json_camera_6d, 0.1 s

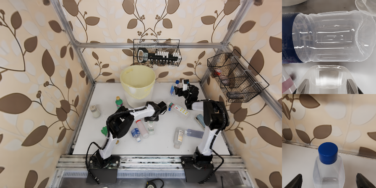R 330 -64 1002, -25 -60 76, 97 -19 18, 75. L 70 195 931, -9 38 92, 100 1 10, 54. Camera 891, -1 -63 -78
{"right": {"position": [0.330, -0.064, 1.002], "rotation": [-0.035, -0.777, -0.629, 0.967, -0.186, 0.176], "gripper": 0.075}, "left": {"position": [0.070, 0.195, 0.931], "rotation": [-0.029, -0.925, 0.380, 0.995, 0.008, 0.096], "gripper": 0.054}}

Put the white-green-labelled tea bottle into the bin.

{"right": {"position": [0.332, -0.049, 0.954], "rotation": [-0.124, -0.863, -0.490, 0.960, -0.230, 0.161], "gripper": 0.075}, "left": {"position": [0.092, 0.135, 0.845], "rotation": [0.251, -0.921, 0.298, 0.965, 0.213, -0.154], "gripper": 0.044}}
